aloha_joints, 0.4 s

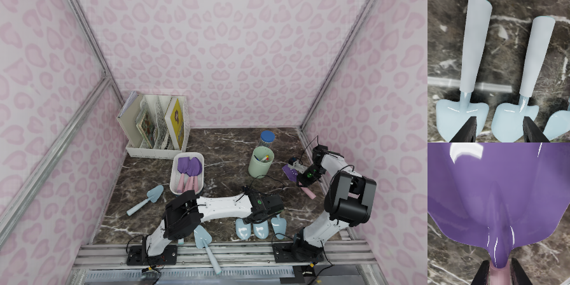R joints -21 99 67 -58 -7 -52, 292 -397 61, 4 10 -99, 52 -85 -6, 19. L joints -76 120 97 -54 -11 -87, 140 -126 70, 23 -16 -96, 20 -96 20, 47. Camera -119 60 894, 64 -2 -77, -2 -100 1
[-1.334, 2.096, 1.690, -0.949, -0.199, -1.524, 0.53, -0.374, 1.723, 1.174, -1.009, -0.117, -0.906, 0.21]

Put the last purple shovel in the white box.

[-1.358, 1.893, 1.466, -0.970, -0.089, -1.643, 0.54, -0.336, 1.468, 0.989, -0.977, -0.245, -0.535, 0.00]
